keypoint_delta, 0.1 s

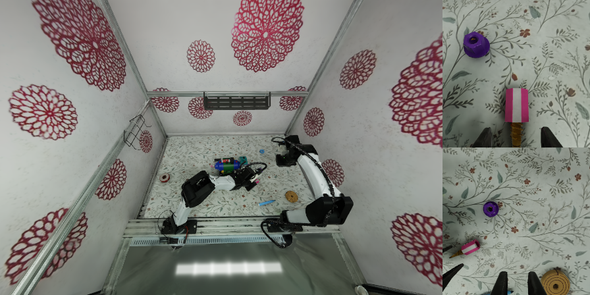R 362 675 443, 0 94 34, 100 0 1, 17. L 216 830 395, 63 70 33, 47 0 -88, 43. Camera 878, 0 76 65, 100 0 0

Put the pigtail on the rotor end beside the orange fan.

R499500501495501501504501501 L518523509501500495498499503
